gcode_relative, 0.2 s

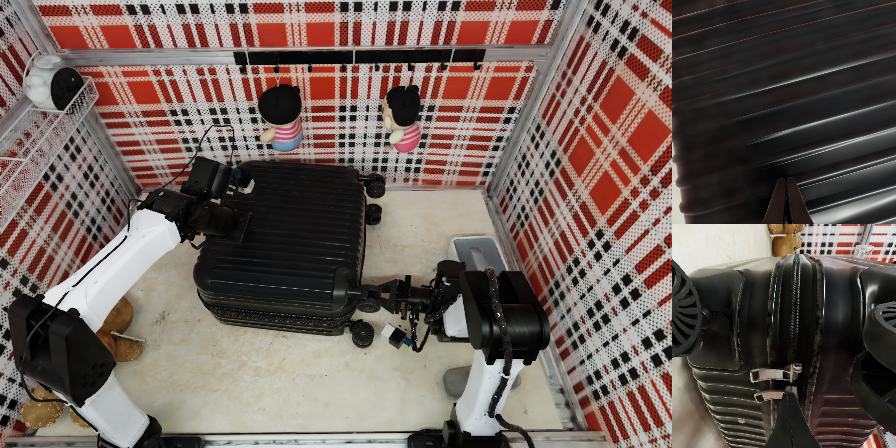R 312 -144 109, 23 97 -9, -1 9 100, 0. L 411 140 231, 52 -21 -83, -37 -93 0, 0. Camera -122 -67 885, 64 0 -77, -1 -100 -1

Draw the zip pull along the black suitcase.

T1 G91 G1 X1.3 Y3.8 Z-0.4 A-0.4 B-0.2 C0.0 S0.0
T2 G91 G1 X0.0 Y0.1 Z-4.1
